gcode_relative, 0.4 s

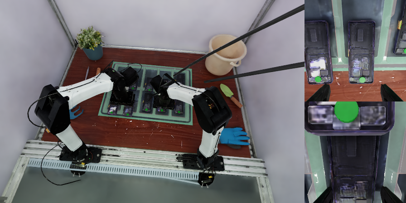R 296 -99 20, 17 -2 -99, -5 -100 1, 63. L 252 110 103, 6 -2 -100, -6 -100 2, 67. Camera -147 -45 872, 48 1 -88, 6 -100 2

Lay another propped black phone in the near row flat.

T1 G91 G1 X0.6 Y-3.1 Z46.9 A2.7 B-1.1 C0.4 S62.3
T2 G91 G1 X4.1 Y-11.2 Z-23.2 A-0.9 B-1.3 C0.2 S67.7
